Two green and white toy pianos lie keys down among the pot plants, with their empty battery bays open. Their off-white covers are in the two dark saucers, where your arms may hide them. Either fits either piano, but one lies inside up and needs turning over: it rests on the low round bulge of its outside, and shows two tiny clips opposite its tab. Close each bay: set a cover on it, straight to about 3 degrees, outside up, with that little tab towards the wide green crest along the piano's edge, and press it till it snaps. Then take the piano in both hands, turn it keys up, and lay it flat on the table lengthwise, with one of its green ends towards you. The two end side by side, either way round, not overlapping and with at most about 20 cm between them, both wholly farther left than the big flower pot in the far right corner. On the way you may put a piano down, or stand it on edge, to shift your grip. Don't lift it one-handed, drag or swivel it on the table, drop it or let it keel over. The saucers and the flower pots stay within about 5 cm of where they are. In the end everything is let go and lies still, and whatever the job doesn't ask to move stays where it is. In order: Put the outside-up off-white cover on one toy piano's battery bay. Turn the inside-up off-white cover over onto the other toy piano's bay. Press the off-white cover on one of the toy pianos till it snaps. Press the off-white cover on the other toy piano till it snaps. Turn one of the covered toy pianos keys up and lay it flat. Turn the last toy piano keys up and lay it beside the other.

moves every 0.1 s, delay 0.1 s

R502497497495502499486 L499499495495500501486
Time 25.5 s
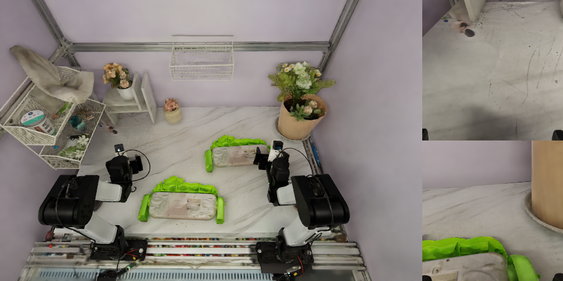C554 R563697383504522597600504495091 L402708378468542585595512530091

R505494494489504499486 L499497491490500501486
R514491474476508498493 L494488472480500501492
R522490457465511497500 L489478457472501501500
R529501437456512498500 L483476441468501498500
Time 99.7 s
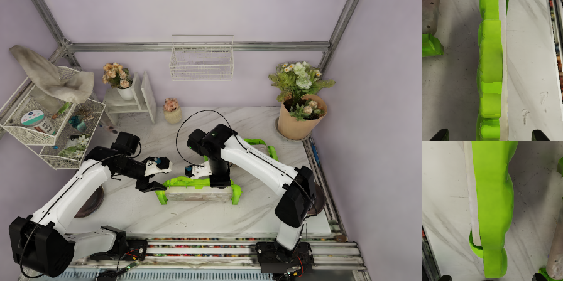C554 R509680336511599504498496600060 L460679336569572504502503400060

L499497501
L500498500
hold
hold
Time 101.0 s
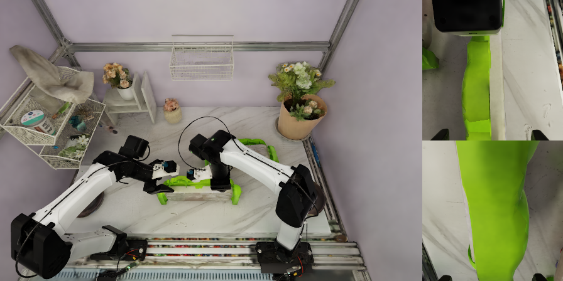C554 R510687337511599503499497600060 L467681335572570504500506400057

R500503502502499500485 L498513504498497504488
R500503501501499500460 L497514502497497504460
R501503501502499500463 L496514501497497504462
R501503501501499500479 L497512500497498503479
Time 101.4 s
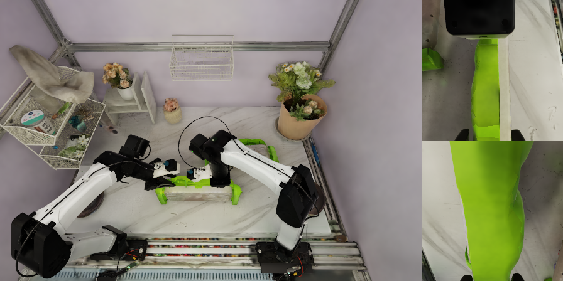C554 R510687337510599504498496600022 L467682336571570505501506400018

R502503499500500499488 L497511500498498503491
R502502500500500499488 L497511500498498503491
R502502499500500499488 L497511500498498503491
R501503500 L497511500498498503490
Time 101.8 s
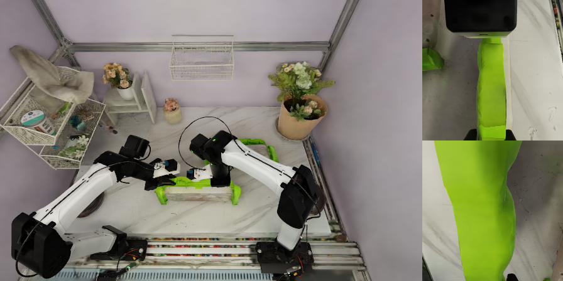C554 R510687337509599505498495600022 L467682336572570505501506400018

R501502500 L496511500497498504490
R501502500 L496511500497498504490
R501502499 L496511500497499504490
R501502499 L497510500497499504490
R501502500 L497510499497499503490
R501502500 L497510499497499503490
R501502499 L497510499497499503490
R501502499 L497510500497499503490
R501502499 L497510500497499503490
R501502500 L497510499497499503490
R501502499 L497510499497499503490
R501502499 L497510499497499503490
R505492497498500498490 L496498497497499503490
R509481494497500496490 L496486494496500502490
R503471502501497497490 L494477499498497503490
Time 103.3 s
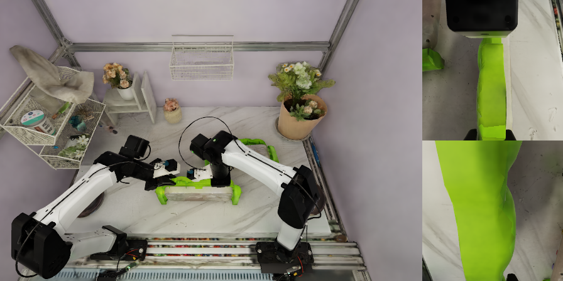C554 R510687337509599505498495600022 L467682336572570505501506400018

R498462509506494498490 L492467505502494504490
R482459518514487500490 L477467501509486505490
R466461522519481502490 L463470495513479505490
R450464524523475505490 L450474489517471507490
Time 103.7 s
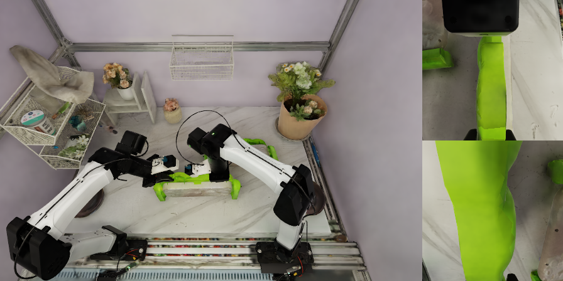C554 R506679342509599513490488599022 L463674337568571516509514401018

R442466525524472507490 L445479490519467508490
R441468528525472509490 L450482493518465507490
R440468530526472511490 L454483496518464506490
R441468530526472514490 L458487496517464506490
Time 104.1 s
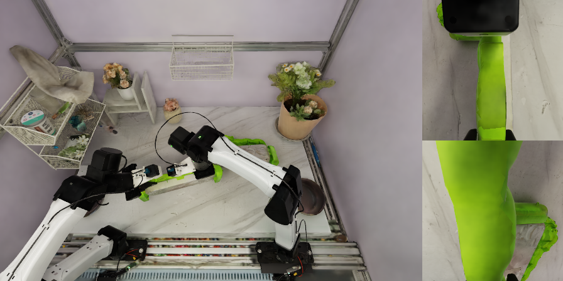C554 R490675347498595531468470590022 L450669331557570544531531410018

R441467530526471516490 L458489497518463506490
R440470532526471518490 L458491500520464509490
R440470531525470520490 L456492503522464512490
R441467532526470522490 L462489508525467512490
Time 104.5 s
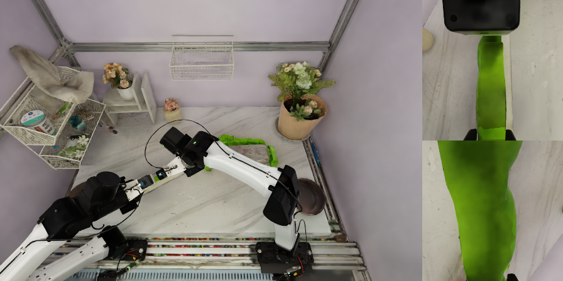C554 R474676353477587543448452571022 L442670325533565569551550430018

R441464533526469524490 L469485512528469511490
R442465533526468526490 L479487515526471510490
R442466532525466527490 L486490516524473508490
R442471530522466528490 L489495519522474509490
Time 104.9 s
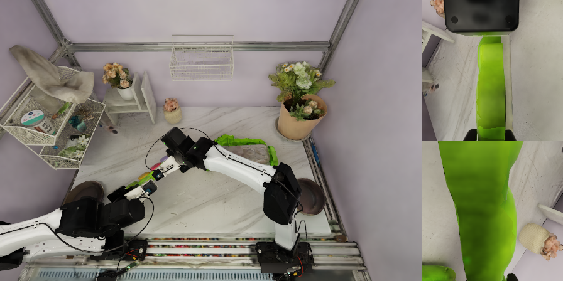C554 R464678361456577547442436551022 L439673326509556582556565449018

R439474528521465529490 L489498520521475510490
R436480526518464530490 L488503523520475513490
R437483524516463531490 L488505525519475515490
R438486523513464532490 L488506528518476518490
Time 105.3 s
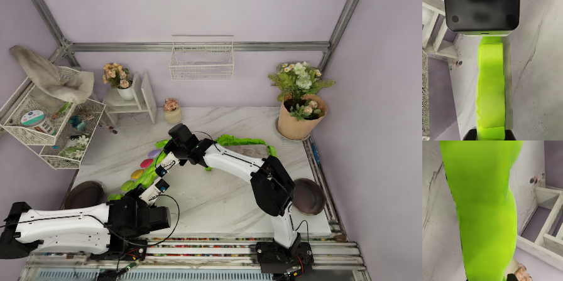C554 R451687373431562537444421526022 L438682331475546585554580473018

R441488522510465531490 L487506531517477520490
R444488525508469529490 L486505534515479523490
R450491527506472527490 L488505536512480524490
R460488526505478524490 L494504534509485521490
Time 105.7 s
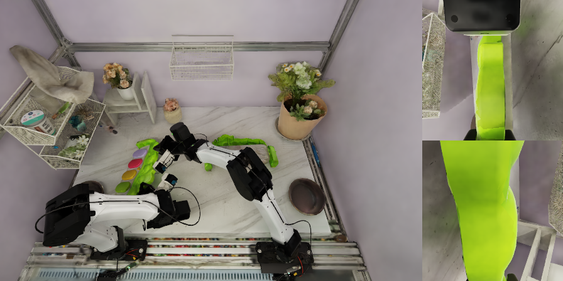C554 R437697382414546521455411510022 L435693338446535577543590490018

R469489524504484520490 L497505530506490517490
R481490513501490514490 L499502519504497512490
R489493505500494510490 L500501510502500509490
R495496500498496507490 L502501505501502507490
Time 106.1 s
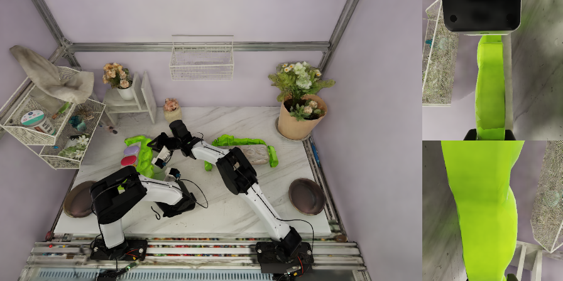C554 R429702389406532511467405500022 L433701346432522570531595500018

R496501499497496506490 L502504504500502506490
R497504498496497505490 L501504503499502506490
R497508497495497504490 L500505502497502506490
R497507496495497503490 L500503501497501506490
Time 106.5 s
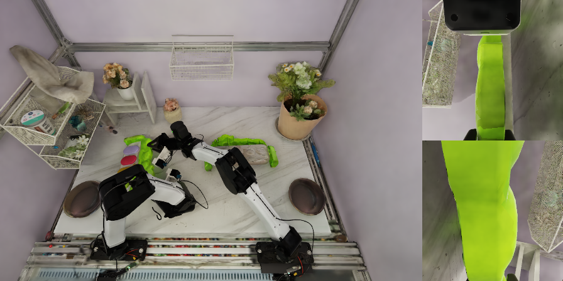C554 R428703390405529511470405498022 L433703347432519571528596501018

R497506496495497502490 L500502500497501505490
R498505495495497501490 L500501500497500504490
R498504496494497501490 L500500499496500503490
R498504495494497501490 L500500499496500503490
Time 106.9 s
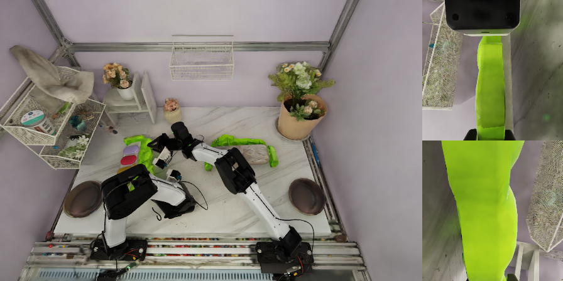C554 R428704390405528510472404498022 L433703347432518571527596501018

R498504495495497501490 L500500499496500503490
R498504495495497500490 L500500499496500503490
R498504496495498500490 L500500499497500503490
R499503496495498500490 L500500499497499503490
R500503498496499499490 L499500499497499502490
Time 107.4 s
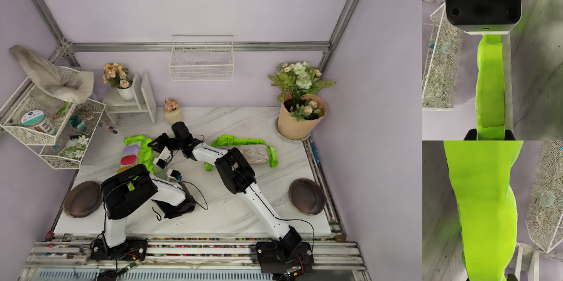C554 R428704390404527508473404498022 L433703347433518572526597501018

R500503498496500499490 L499499499497499502490
R500503498496500499490 L499499499497499502490
R500503498496501499490 L499499499497500502490
R500502498496501499490 L499499499
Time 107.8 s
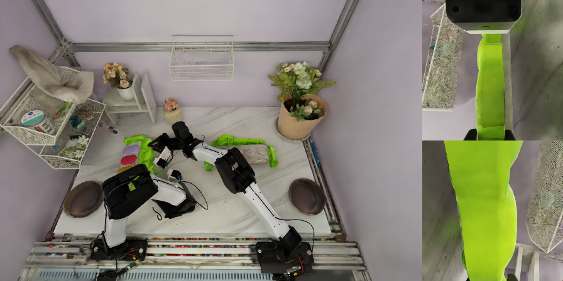C554 R429704390404526508473404498022 L434703347432518572526597500018

R499501498497501499490 L498499499
R500502498497501499490 L498499499
R500502498497501499490 L499499499
R500502498
R500502498
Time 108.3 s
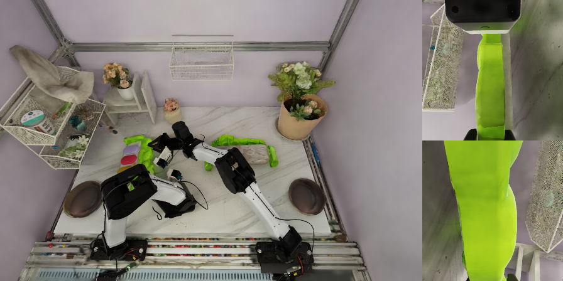C554 R429704390404526508474404499022 L434703347432518572525597500018

R500502498
R500502498 L499501499
R500502498
R500502499499500499514 L499502499499500500514
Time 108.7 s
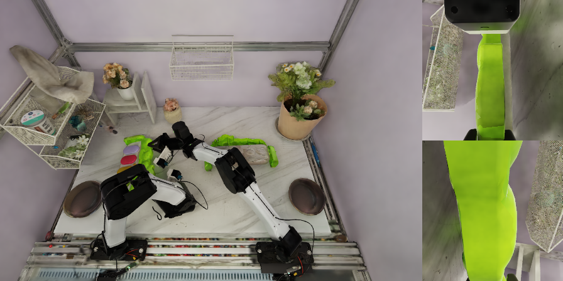C554 R429704390404526508474404500022 L434703347432518572525597499018

R501501501500500499505 L500502500499500499508
R500504502504500498519 L501506501500501495523
R500501508512500498513 L505506506503503491515
R499501510516499498523 L506508507504503488523
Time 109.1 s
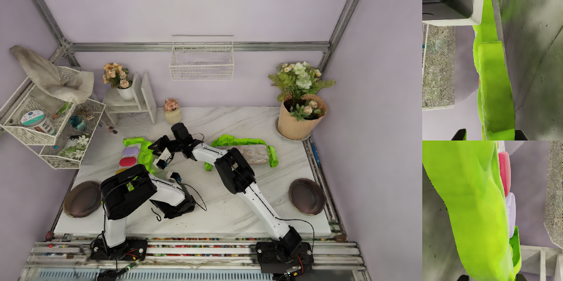C554 R429710387406535503466407517043 L432707345431524568521597487043

R498498514519499499514 L508508508504503486514
R497494517522498500511 L509508509504502485512
R496491519523498501505 L508507510505502486505
R495488519524498502500 L508504510506500487500
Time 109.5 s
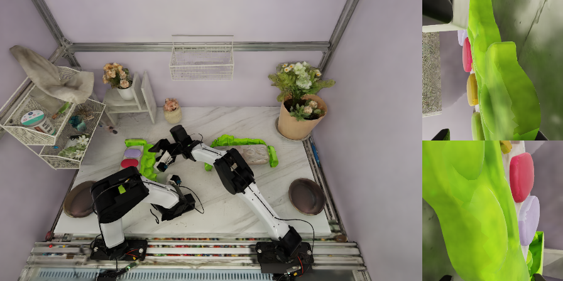C554 R431715385409542501459411522060 L432711344434533568526594480060

R494487519525497503500 L507502510507500488500
R493487519525497504500 L507500510508499488500
R493488519524497504500 L506499510509499488500
R494490519524497503500 L507500510509498487500
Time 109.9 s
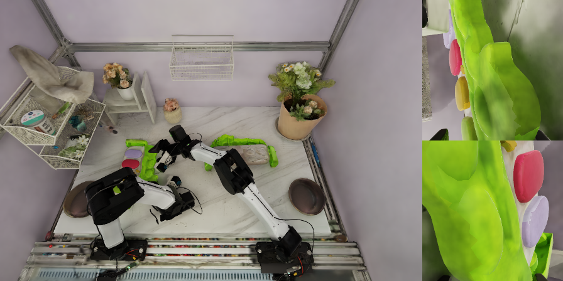C554 R431716385411546501456413521061 L432714345437539567529592474061

R494492519524497503500 L506501509509498487500
R499492519523497503500 L509499505510498488500
R504492518523497504500 L512496502511497489500
R513492518523497504500 L518494496511497489500
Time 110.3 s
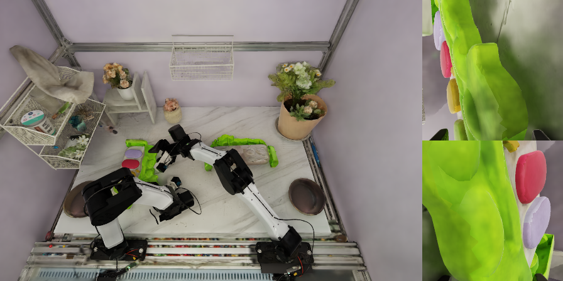C554 R431716385412547501454413520061 L432716344438542567531591472061

R521492517522497504500 L523494491512496490500
R528492516518499502500 L523494488511495491500
R532493517515501501500 L519494486511494491500
R537495519504510496500 L513493486509492491500
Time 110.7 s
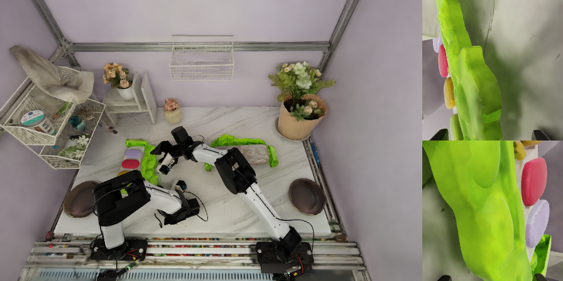C554 R434716383411545501456412517061 L439716340440542568532590471061

R540497521495519492500 L510494487507491492500
R546492518487526488482 L511495490503486488482
R551486516483529486482 L514496493499482483482
R555475514483531487491 L518494499496477477490
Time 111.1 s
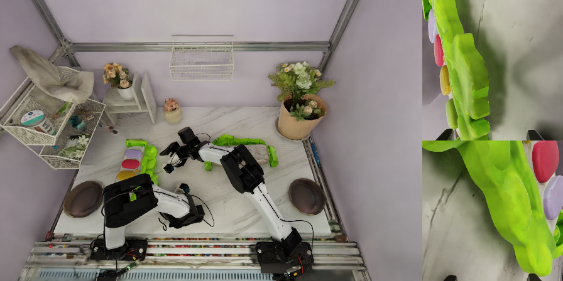C554 R448719381419559506451428549043 L443716335437548561538588470044

R554462516485532488500 L521492503495475473500
R554453517488533490500 L522489508495473470500
R552446519490533492500 L525486510494473469500
R555448517491533492500 L527485512493475469500
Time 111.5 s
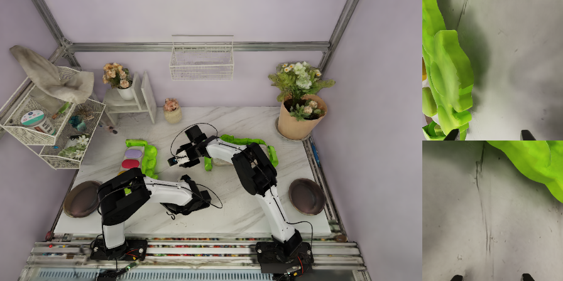C554 R465714378436576511464459584043 L450715336439569539564572472044

R558452516491532492500 L528485514493475469500
R561457515491532492500 L529484517494476470500
R563460514491532491500 L531482519494477470500
R564462513491532491500 L533481521495478470500
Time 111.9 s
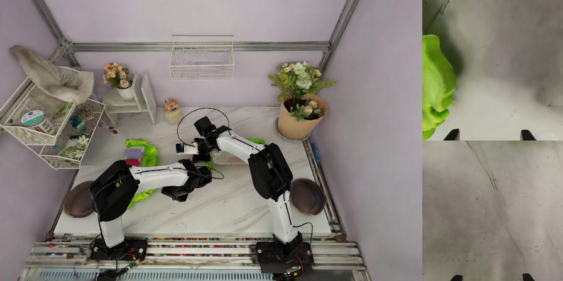C554 R484705376452587512497485599043 L457712340455588517586548480044

R565462513492532491500 L534480523496479470500
R566460515494531492500 L534480525496481472500
R567459517496531492500 L534481526497481474500
R569461518497530492500 L532483528498483478500
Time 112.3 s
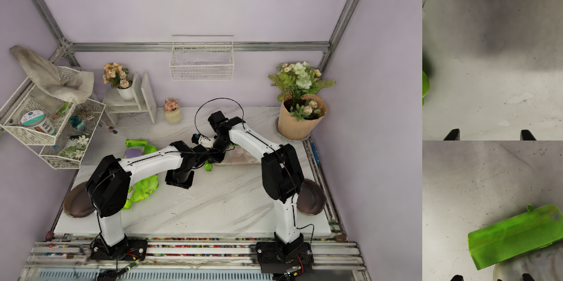C554 R505700373470595504537507593043 L466706346479598504597521492044

R571465517497530491500 L530486528498484482500
R574471517497530490500 L528488528498485487500
R576475516497529489500 L527487529500486491500
R579480516497529488500 L530488530501488495500
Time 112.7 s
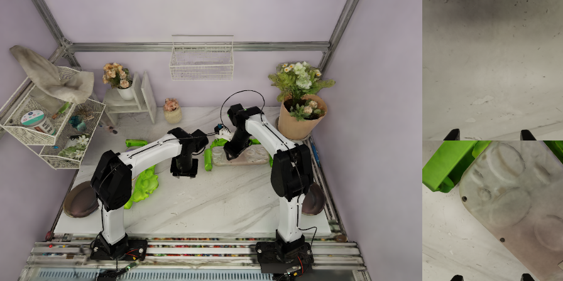C554 R525696372482598497569515571043 L474703352493600497600507498044

R581485517497528487500 L531489529502489498500
R583495517497529486500 L533491531503490499500
R584505518496529485500 L533493530504490500500
R578519522497525486500 L539497533507490497500
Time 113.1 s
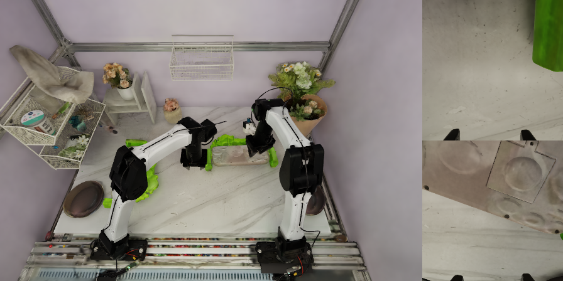C554 R549693371492599488593511534043 L484700360497600496600503499044

R572526528499521488500 L543502536509491495500
R552528522501511491500 L528511525507490497500
R535527516502503494500 L512517515504490500500
R521516515506495496500 L501513508503490501500
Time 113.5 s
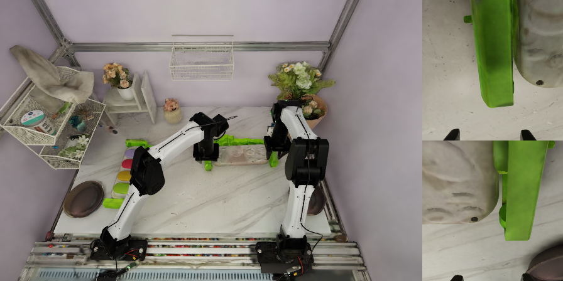C554 R569702371498596474600501499043 L495703367499600498600501498044

R513510519508491498500 L502507510504490500500
R512506524510489499500 L505503513505490499500
R511505525511488499500 L506501514506490498500
R511505525511488499500 L506501514506490498500
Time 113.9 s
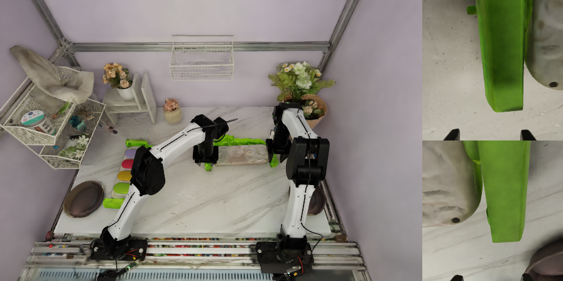C554 R569703369498596471600501496043 L494705366497600496600503498044

R512505525511488500500 L506500514506490498500
R510505524510488500500 L505500513506491498500
R507504520509489500500 L503500511505492499500
R505502517507490501500 L502499509504494500500
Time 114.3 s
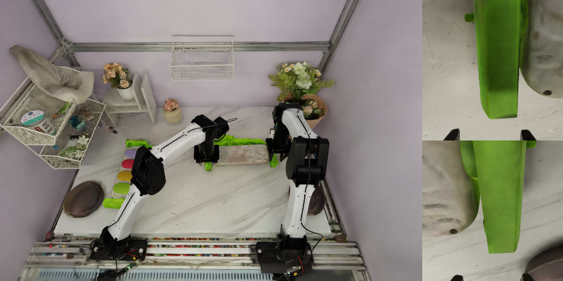C554 R570704372500597475600499500043 L495705368499600499600501503044

R504499512506492501500 L500499505502496500500
R502498507503494501500 L499499503
R501499502501496501500
hold
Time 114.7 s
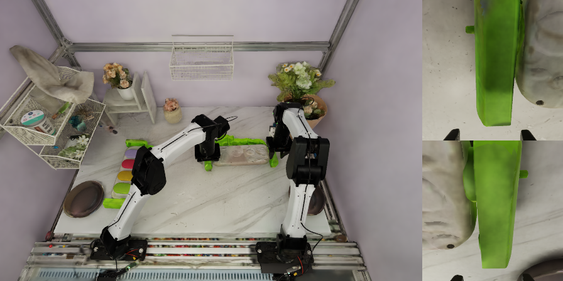C554 R572705375502598480600500506043 L496705370499600502600500508044

L499500498
hold
hold
hold
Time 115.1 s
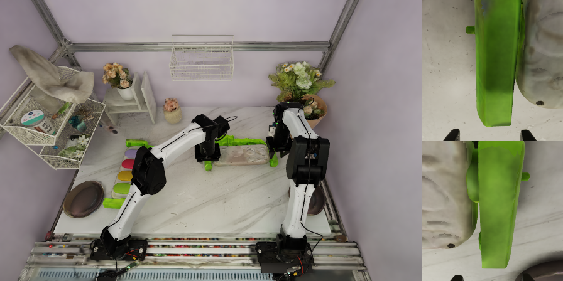C554 R572705376502598481600500508043 L496705370499600502600501508044

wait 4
R501503499497501500500 L500505500
R502507500495500500500 L502509502
R503512500492500499500 L503512503
R503516498491500499500 L503516504
R501516495491500499500 L503521503
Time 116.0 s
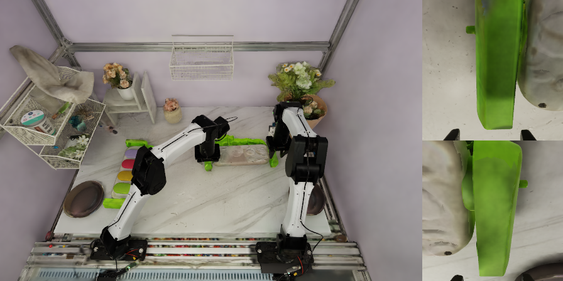C554 R572707377502597477600500508043 L496706370499600501600501508044

R501515494492500500500 L502522503
R500514495492500500500 L503521504
R500514496493500499500 L504520504
R500515495493500499500 L504519505
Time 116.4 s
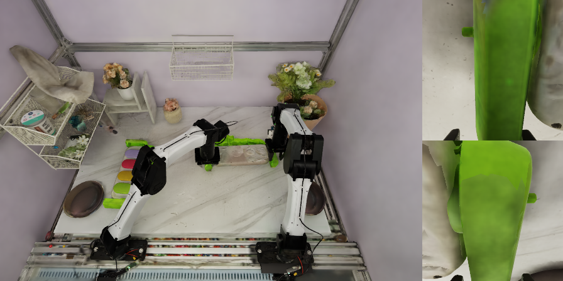C554 R573712376502595470600501508043 L495712369498600500600502508044

R500516495493500499500 L504520505
R500513496495500499500 L503515504
R500512496495500499500 L503511504
R500513497496500499500 L502508503
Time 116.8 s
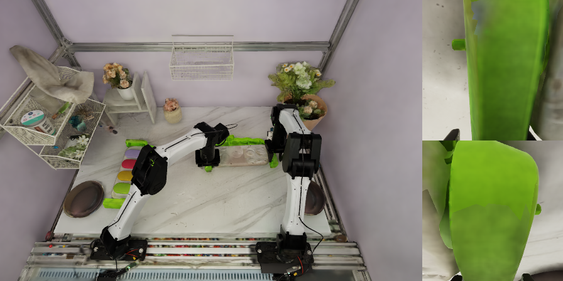C554 R573713376502594467600501508043 L496716370499600501600501508044

R500513497496500499500 L502507503
R500513497496500499465 L501507502500501500465
R500513497497500499465 L501506502500501500465
R500511497497500499478 L500506501500501501472
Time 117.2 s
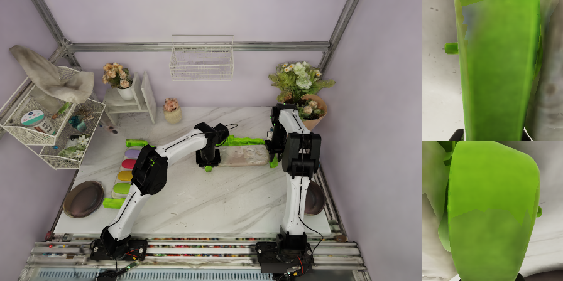C554 R573713376502594466600501507031 L496716370500600502600500508037

R500511497497500499478 L500505501500501501472
R500511497497500499478 L500505501500501501472
R501511497 L499505501
R501511497 L499505501
R501511497 L499505500
R500511497 L499505500
R500511497 L499505500
R501511497 L499505500
R501511497 L499505500
R501511497 L499505500
R500511497 L499505499
R500511497 L499505499
R501511497 L499505499
R501511497 L499505499
R501511497 L499505499
R500501502504500500490 L499496503505500501490
R501490506510500500490 L500488506511499501490
R500485510515499501490 L500482510516497501490
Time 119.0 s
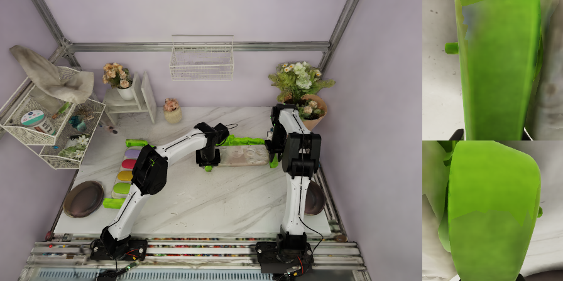C554 R573713375502594467600501506031 L496716371500600503600500507037

R500481515519498501490 L500475514520494500490
R500473514525495502490 L499466509525490501490
R500466513531493503490 L498458503531486502490
R499457501535490504490 L497450486536484502490
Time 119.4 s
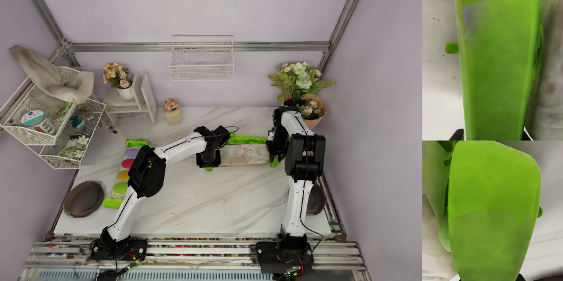C554 R573713375501597477600501507031 L497716370499599513600500507037

R497449493538489504490 L493442472539482503490
R494446493542489505490 L489441469541482503490
R491449499544489506490 L487445473543483503490
R488458511545489507490 L485456482543483503490
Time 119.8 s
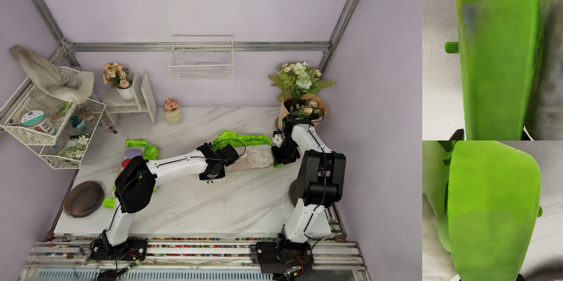C554 R575704366498600508599500516031 L499707355493590544599500516037

R484464519545489508490 L483463488543484503490
R480471527545489509490 L482470497543485503490
R476473533546490510490 L481473503543486503490
R473478542546490511490 L479481511541487503490
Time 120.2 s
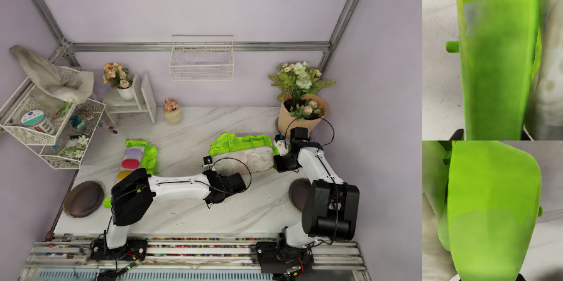C554 R572705364490593537597501524031 L497707348483571569597500524037

R474481550547490510490 L481489517540488503490
R474488552542491509490 L481498521535490504490
R473491551538491508490 L479502522531491504490
R476492544530493507490 L481501521523493503490
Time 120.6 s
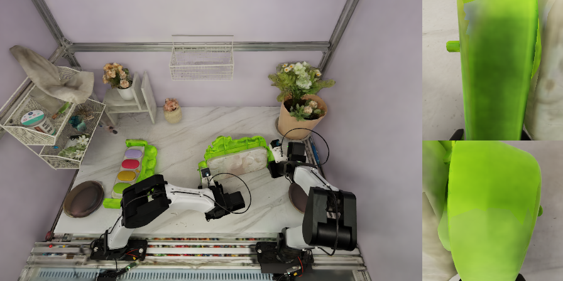C554 R566714370481579558595501530031 L492715350473549583595501530037

R480491536525494506490 L483498518518494503490
R486490526519496505490 L488495513513496502490
R490496517514497504490 L490498508508497502490
R492501509508498503490 L491500503505498502490
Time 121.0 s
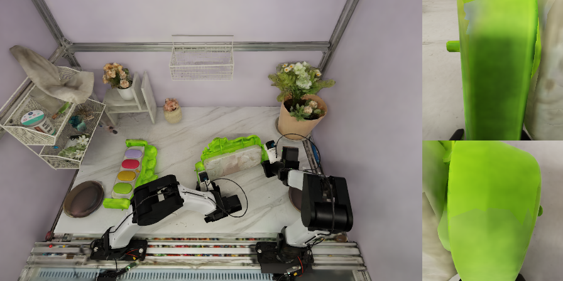C554 R563717377476571567594500534031 L490719354469537588594499534037

R494507503504498503490 L492504500
R495506499 L493503498
R496505497 L494503496
R497505495 L494502495496500500490
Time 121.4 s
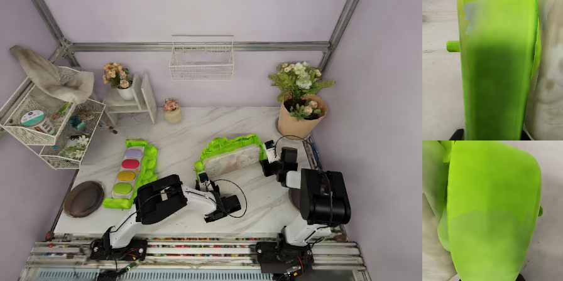C554 R561717379474566571594500535031 L489719356467530589594499535037

R497505494 L494502495495500499490
R497505494 L495502495495500499490
R497505494 L495502495495500499490
R498504494 L495502494495499499490
